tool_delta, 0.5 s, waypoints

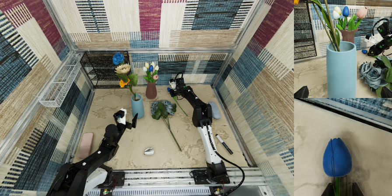R 212 856 738, -24 78 58, 93 0 37, 26. L -121 668 413, 38 1 93, 93 0 -38, 90. Camera 870, -1 78 62, 100 2 0

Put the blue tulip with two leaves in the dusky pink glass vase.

R505498498500502499499 L500500500500500500501
